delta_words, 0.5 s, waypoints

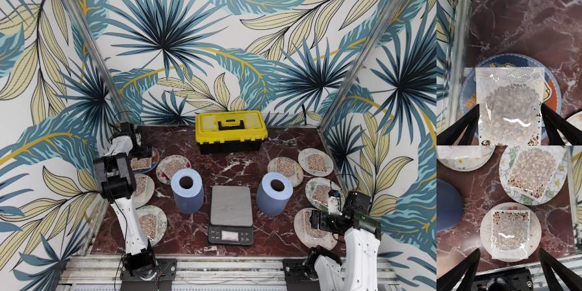R 419 783 243, 6 94 33, 98 0 -19, 93. L -396 851 600, -7 94 33, 98 0 19, 93. Camera 880, 1 78 62, 100 -1 0

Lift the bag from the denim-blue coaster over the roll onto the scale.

R up 4 tipaway 0 open 1 L right 2 down 9 near 6 tipnear 1 open 1
